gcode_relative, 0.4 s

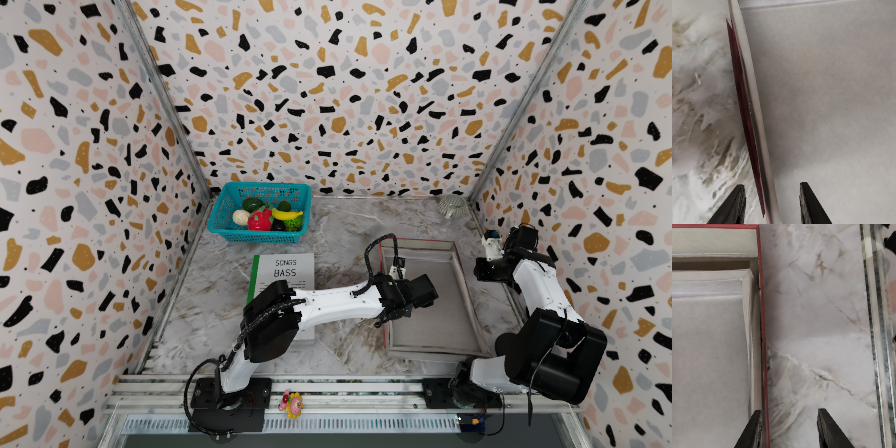R 306 -419 123, 45 -8 -89, -8 -100 4, 36. L 222 -128 116, 51 -20 -84, -25 -96 8, 35. Camera -136 54 862, 65 -2 -76, 0 -100 2

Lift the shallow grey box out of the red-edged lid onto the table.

T1 G91 G1 X-3.5 Y-12.1 Z-13.4 A0.3 B1.1 C-0.2 S36.0
T2 G91 G1 X6.9 Y-6.5 Z-1.0 A1.1 B0.6 C4.2 S34.8
